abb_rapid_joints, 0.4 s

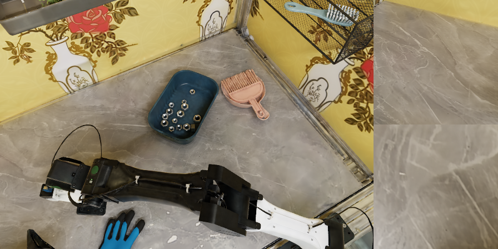R joints 51 150 134 -51 -5 -12, 372 165 34, 19 37 -91, 89 -45 0, 13. L joints -2 75 3 61 -11 -10, 319 331 118, 96 17 -20, 20 -97 14, 90. Camera 124 -14 744, 41 -20 -89, -47 -88 -2
T_ROB_R: MoveAbsJ [50.5,149.9,134.5,-50.7,-5.4,-11.9], vmax, fine, tool0;
T_ROB_R: g_MoveTo 13.4;
T_ROB_L: MoveAbsJ [-1.6,75.4,2.7,60.8,-10.7,-10.0], vmax, fine, tool0;
T_ROB_L: g_MoveTo 90.2;

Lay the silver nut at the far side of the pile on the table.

T_ROB_R: MoveAbsJ [50.8,151.8,134.0,-44.7,-5.7,-11.5], vmax, fine, tool0;
T_ROB_R: g_MoveTo 8.6;
